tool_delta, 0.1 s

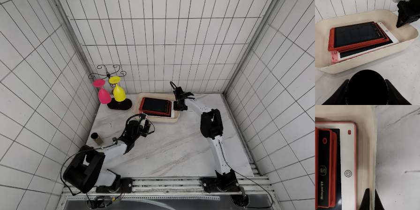R 165 838 644, 0 94 35, 100 3 -8, 3. L -86 772 465, 38 47 80, 90 0 -43, 51. Camera 892, -1 77 63, 100 1 0

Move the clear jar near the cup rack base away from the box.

R487507498499498498497 L490463481512501493458
